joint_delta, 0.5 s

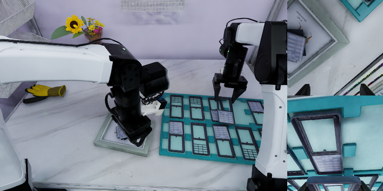R joints -1 127 107 -86 -3 8, 362 -307 71, -29 5 -96, -17 -99 0, 54. L joints -60 101 80 -69 1 -8, 159 23 113, -1 -2 -100, -79 -61 2, 60. Camera -148 -32 558, 73 5 -68, 5 -100 -2

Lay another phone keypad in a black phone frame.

R433624675436532399486 L539512480522499377499
